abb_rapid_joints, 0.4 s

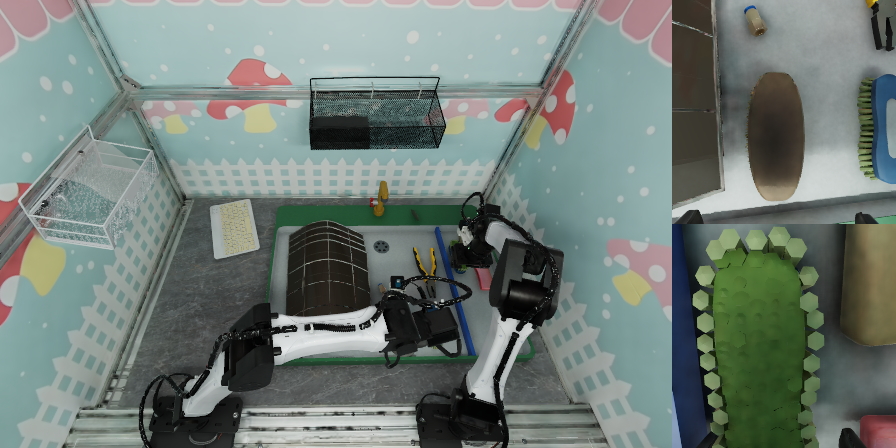R joints -14 120 85 -43 -5 -17, 427 -404 32, 21 1 -98, 3 -100 0, 57. L joints -79 127 115 -63 -27 -72, 180 -156 135, 50 -12 -86, -6 -99 11, 72. Camera -126 -7 878, 64 0 -77, 2 -100 2
T_ROB_R: MoveAbsJ [-14.0,120.2,85.1,-42.9,-4.5,-16.6], vmax, fine, tool0;
T_ROB_R: g_MoveTo 56.8;
T_ROB_L: MoveAbsJ [-78.6,126.7,115.3,-63.0,-27.4,-71.9], vmax, fine, tool0;
T_ROB_L: g_MoveTo 71.9;

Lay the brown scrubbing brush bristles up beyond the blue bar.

T_ROB_R: MoveAbsJ [-13.4,115.2,97.3,-57.9,-4.9,-16.4], vmax, fine, tool0;
T_ROB_R: g_MoveTo 57.1;
T_ROB_L: MoveAbsJ [-75.7,137.1,119.8,-60.7,-30.9,-70.3], vmax, fine, tool0;
